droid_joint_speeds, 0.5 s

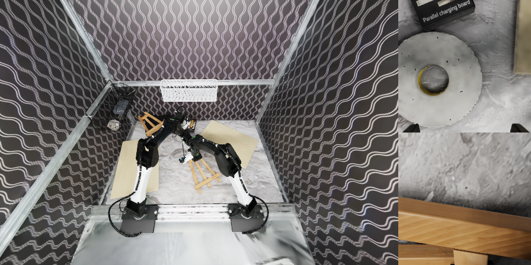R joints 42 130 103 -59 1 -77, 339 -5 31, 5 5 -100, 88 47 7, 18. L joints -23 136 123 -53 4 7, 514 78 95, 35 -21 -91, -51 -86 0, 71. Camera -128 -37 911, 63 0 -78, -1 -100 0

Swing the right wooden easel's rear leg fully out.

[-0.13, -0.19, -0.31, 0.11, 0.00, 0.32, 1.00, 0.00, 0.00, 0.00, 0.00, 0.00, 0.00, 0.24]
